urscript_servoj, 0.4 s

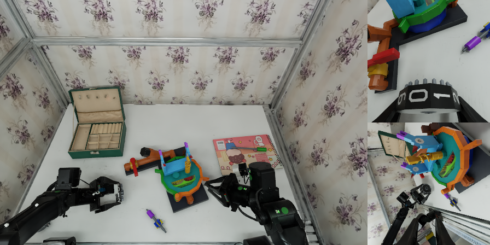R joints 10 38 39 -44 -40 66, 178 -160 204, 44 74 -52, -37 -38 -85, 22. L joints 2 67 20 -16 50 76, 215 183 59, 33 -75 -57, -94 -19 -28, 70. Camera -113 -62 867, 65 -1 -76, 0 -100 2
servoj([0.1669, 0.6719, 0.6845, -0.7749, -0.6980, 1.1558]) # right
rq_move(193) # right
servoj([0.0323, 1.1681, 0.3551, -0.2803, 0.8707, 1.3238]) # left
rq_move(56) # left

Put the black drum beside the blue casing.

rq_move(191) # right
servoj([0.0763, 1.2945, 0.2520, 0.0960, 1.0377, 1.2152]) # left
rq_move(173) # left
